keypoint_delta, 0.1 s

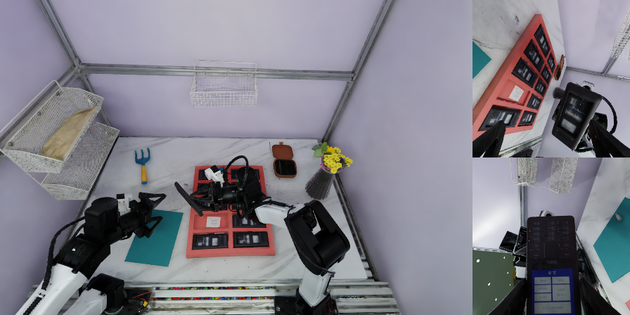R -113 647 367, -99 4 -15, 2 99 15, 55. L -226 660 343, 57 44 69, 23 -89 38, 91. Camera 862, 3 76 65, 100 -3 0

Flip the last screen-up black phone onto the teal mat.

R493490495505488512495461484 L515488497514422479538451532
